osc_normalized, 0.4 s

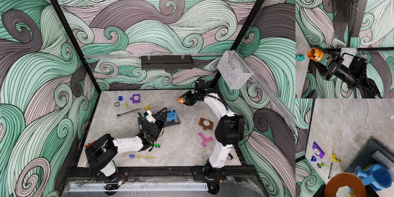R 464 -194 181, 42 48 -77, -63 -46 -63, 49. L 305 -37 265, 88 -47 8, -6 5 100, 60. Camera -114 61 905, 64 1 -77, -1 -100 -2

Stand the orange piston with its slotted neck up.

[-0.154, 0.196, 0.142, 0.175, 0.147, 0.013, 0.10, 0.000, 0.000, 0.000, 0.000, 0.000, 0.000, -0.26]
